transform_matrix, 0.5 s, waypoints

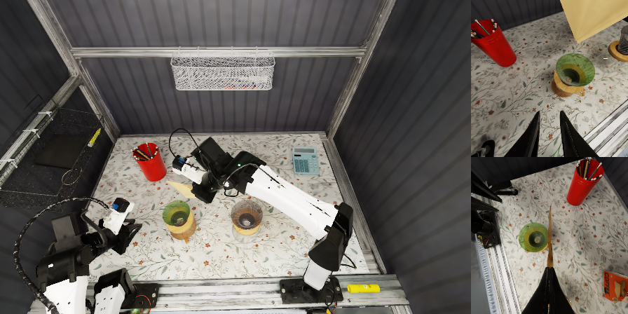R 246 59 279, 26 56 -79, 92 -39 2, 2. L 167 257 202, 66 -39 -64, -51 -86 0, 28. Camera -127 -57 884, 63 -1 -77, -3 -100 -1
right matrix: 0.294 0.920 0.259 0.246 0.730 -0.391 0.560 0.059 0.616 0.024 -0.787 0.279; gripper: 0.002
left matrix: 0.549 -0.508 0.664 0.167 -0.321 -0.861 -0.393 0.257 0.772 0.002 -0.636 0.202; gripper: 0.028

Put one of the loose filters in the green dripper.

right matrix: 0.351 0.906 0.236 0.222 0.778 -0.423 0.466 0.097 0.522 0.020 -0.853 0.273; gripper: 0.000
left matrix: 0.548 -0.510 0.664 0.167 -0.321 -0.860 -0.396 0.257 0.773 0.003 -0.635 0.202; gripper: 0.027
